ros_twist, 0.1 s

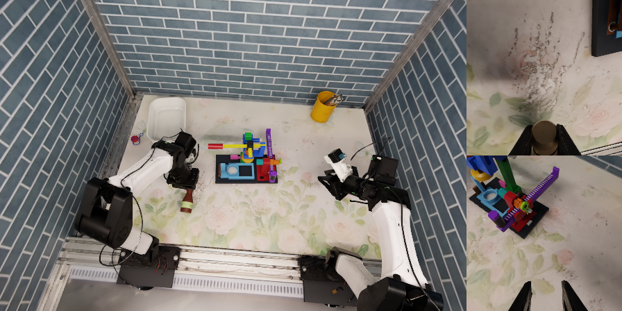R 267 -263 183, 55 49 -67, 66 -75 0, 31. L 241 200 77, -1 -17 -99, -9 -98 17, 25. Camera -107 35 911, 51 2 -86, 7 -100 2

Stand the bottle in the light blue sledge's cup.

right_twist: {linear: {x: 0.000, y: 0.000, z: 0.000}, angular: {x: 0.00, y: 0.00, z: 0.00}}
right_gripper: {position: 0.031}
left_twist: {linear: {x: -0.010, y: 0.015, z: 0.056}, angular: {x: -0.06, y: -0.69, z: 0.00}}
left_gripper: {position: 0.015}
